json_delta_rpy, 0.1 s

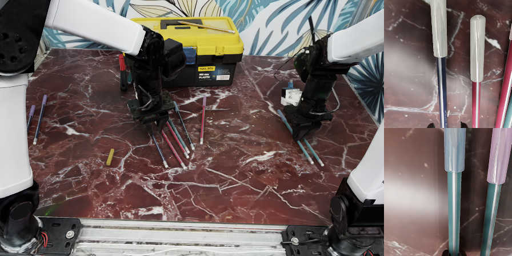R 284 -295 20, -3 -1 -100, 21 -98 0, 6. L 273 86 39, 0 -3 -100, 41 -91 3, 18. Camera -214 -4 534, 71 -1 -70, 2 -100 3

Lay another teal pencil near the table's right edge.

{"right": {"grip": 0.00}, "left": {"position": {"x": -0.4, "y": 0.7, "z": 0.3}, "rotation": {"roll": 0.2, "pitch": 0.0, "yaw": 0.0}, "grip": 0.19}}
